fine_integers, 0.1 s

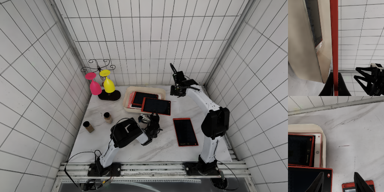R 475 -187 200, 52 -3 -86, -12 -99 -4, 49. L 361 -28 114, 99 -14 -5, 5 -3 100, 5. Camera -119 51 892, 63 0 -77, -1 -100 -1
47547,-18658,20008,-30130,2052,-8413,4919,36091,-2821,11385,13301,11276,11032,487

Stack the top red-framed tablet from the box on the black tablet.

47555,-18675,19982,-30143,2057,-8414,4976,36080,-2812,11373,13232,11270,11009,0
